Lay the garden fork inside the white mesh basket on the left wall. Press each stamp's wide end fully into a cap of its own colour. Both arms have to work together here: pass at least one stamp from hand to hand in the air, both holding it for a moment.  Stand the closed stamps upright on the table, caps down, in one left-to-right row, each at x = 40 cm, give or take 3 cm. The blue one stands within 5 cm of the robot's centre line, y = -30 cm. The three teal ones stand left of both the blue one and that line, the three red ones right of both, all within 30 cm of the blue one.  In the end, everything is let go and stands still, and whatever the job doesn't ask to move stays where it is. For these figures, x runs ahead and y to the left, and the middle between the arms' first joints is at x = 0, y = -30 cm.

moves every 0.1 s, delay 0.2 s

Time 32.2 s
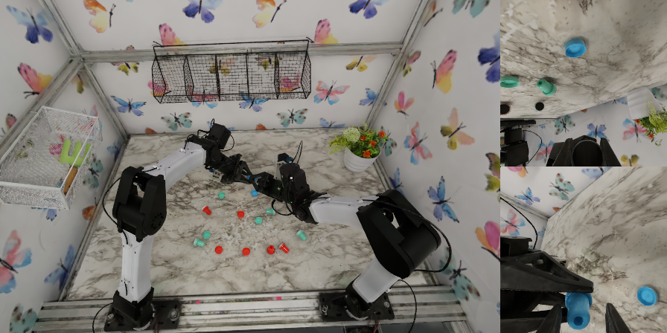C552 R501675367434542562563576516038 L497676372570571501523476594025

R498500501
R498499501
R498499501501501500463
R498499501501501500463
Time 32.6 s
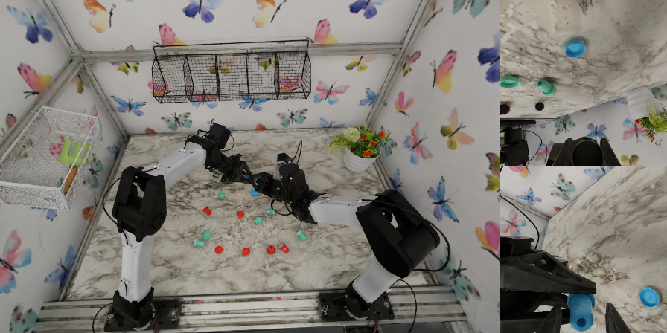C552 R500675367433541562562576517038 L497676372570571501523476594025

R499500501500501500485
R499500500500500500484
R499500500500500500484
hold
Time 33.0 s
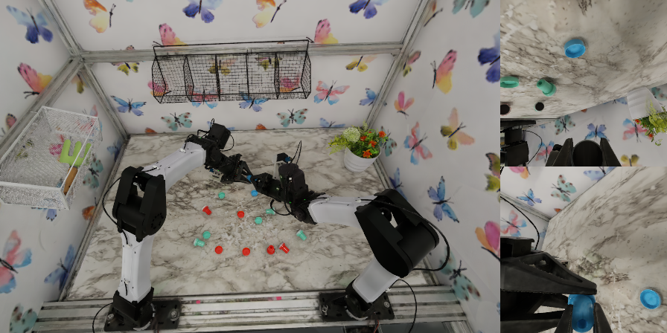C552 R500675367434541563563576517017 L497676372570571501523476594025

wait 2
L500501500499500501524
L500501500499500501524
L499501500499499501520
L499498500
R502501500 L500496500
R502501500 L500495499
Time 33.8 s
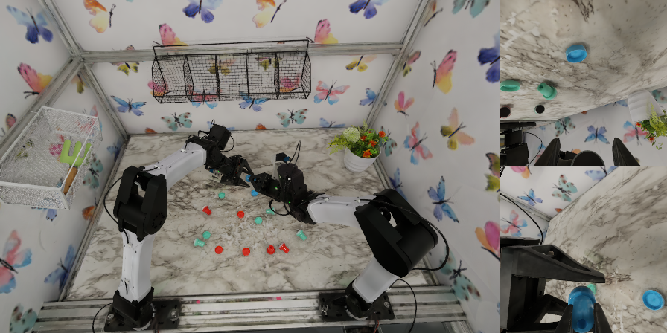C552 R499674367434540563563576517017 L497678372569572501523477594047

R506498498499499497490 L493491501
R511496496498498494490 L485488502
R511500496496496487490 L473488500501502502500
R511501497495493482490 L461489498503503504500
R508506499494492478490 L457495492504506508500
